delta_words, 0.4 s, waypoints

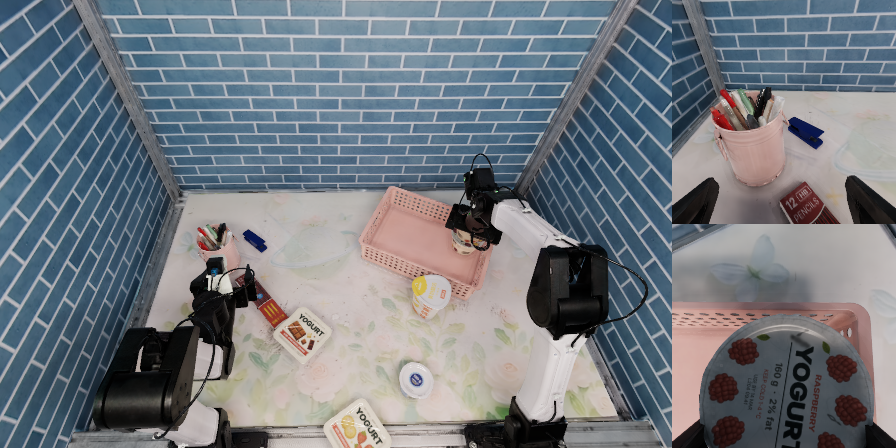R 380 763 619, 22 87 43, 90 0 -44, 86. L -255 752 473, -12 18 98, 99 3 11, 92. Camera 874, 1 77 64, 100 -1 0

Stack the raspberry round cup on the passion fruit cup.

R left 2 up 5 near 5 tipaway 0 open 6 L right 44 away 23 tipnear 4 cw 4 close 9
